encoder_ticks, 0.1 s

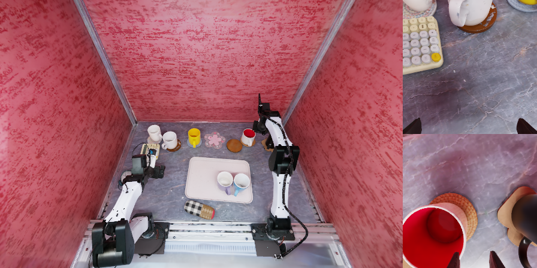R joints 0 136 134 -66 6 14, 547 -325 133, 38 -11 -92, -27 -96 1, 29. L joints 6 59 32 -20 12 12, 295 301 111, 68 -13 -72, -18 -98 0, 91. Camera -149 37 928, 64 1 -76, 1 -100 0
2044,3592,3572,1302,2117,2206,29,2120,2723,2413,1824,2181,2179,91

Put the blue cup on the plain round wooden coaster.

2045,3595,3577,1303,2115,2200,30,2120,2723,2413,1824,2181,2179,92
